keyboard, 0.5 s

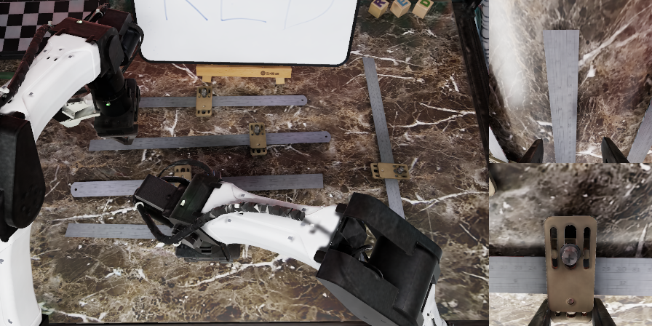R -43 814 168, 1 100 -1, 100 -1 -1, 31. L -206 788 389, 3 100 -8, -4 8 100, 49. Camera 839, 2 93 38, 100 -2 0

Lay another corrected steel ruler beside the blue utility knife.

R> d17 r46 w4 e2 x31 L> d1 r2 w1 x1
